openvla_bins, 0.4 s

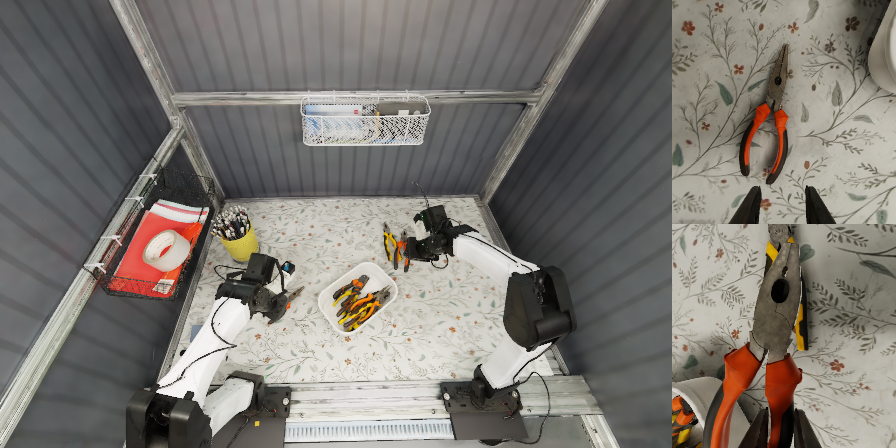R 244 101 916, -28 29 92, 96 13 25, 15. L -171 232 800, 12 35 93, 86 42 -27, 26. Camera 884, -1 -62 -78

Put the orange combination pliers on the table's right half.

157 122 150 125 122 109 0 128 128 128 128 128 128 78
